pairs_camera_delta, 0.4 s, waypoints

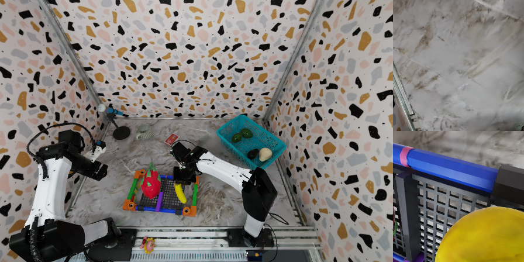R -83 245 779, -38 66 65, 92 22 33, 24. L -445 173 726, -8 44 89, 95 31 -7, 97. Camera 889, 1 -64 -76

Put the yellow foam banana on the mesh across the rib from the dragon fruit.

R: position x=-42 y=+23 z=+1 rotation rx=-2.5 ry=-2.2 rz=+8.6 grip=-4 | L: position x=+0 y=+0 z=+0 grip=+1
